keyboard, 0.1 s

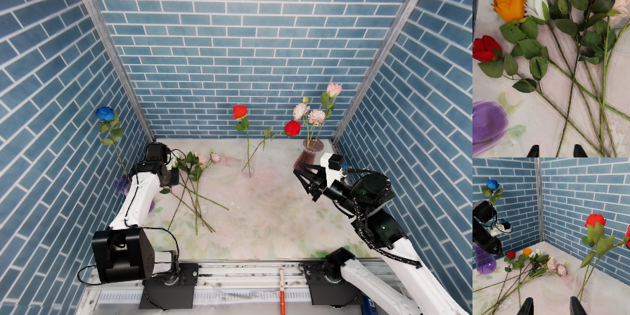R 206 478 363, -74 0 67, 67 0 74, 28. L -273 691 466, -8 88 47, 99 4 11, 26. Camera 876, 1 76 65, 100 -1 0

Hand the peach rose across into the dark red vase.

L> d1 f13 w4 k2 e1
